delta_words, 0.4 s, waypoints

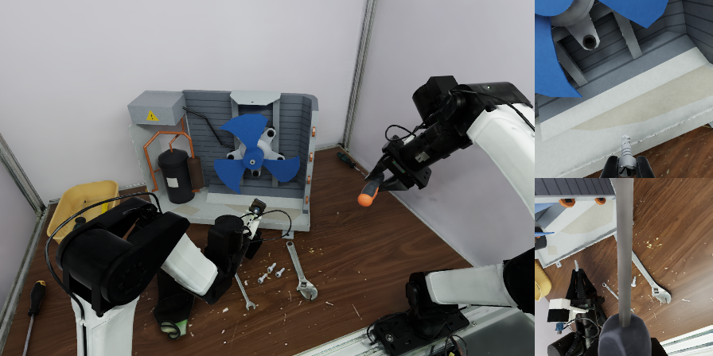R 232 380 500, -48 83 29, 69 56 -46, 24. L -52 559 558, 21 25 95, 86 40 -30, 12. Camera 657, 0 59 80, 100 0 0

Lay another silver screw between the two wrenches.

R right 0 tipaway 0 close 24 L right 4 down 22 near 75 tipnear 18 cw 9 tipright 9 close 6
